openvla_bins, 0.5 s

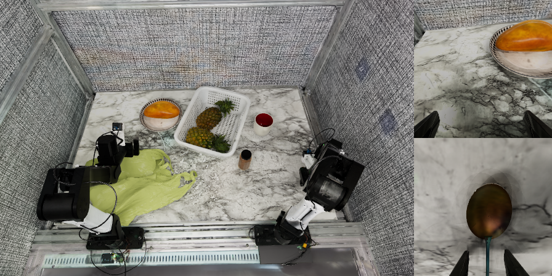R 414 190 1001, 0 55 83, 100 -1 1, 39. L -349 6 1036, -1 -48 88, 100 4 4, 93. Camera 961, -1 -55 -84

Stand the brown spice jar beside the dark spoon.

122 122 110 123 123 130 215 128 128 128 128 128 128 255
